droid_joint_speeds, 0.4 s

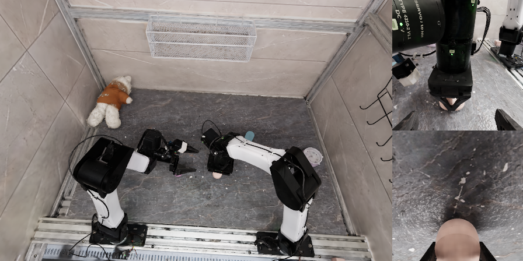R joints 44 113 77 -53 0 51, 266 -61 29, 1 1 -100, -15 -99 -1, 41. L joints -18 106 35 47 76 22, 268 46 118, -9 -99 -9, -100 9 3, 78. Camera -84 40 869, 55 1 -83, 5 -100 3

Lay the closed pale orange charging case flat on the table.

[0.00, 0.00, 0.01, -0.01, -0.01, 0.00, 0.59, 0.00, 0.00, 0.00, 0.00, 0.01, 0.00, 0.15]
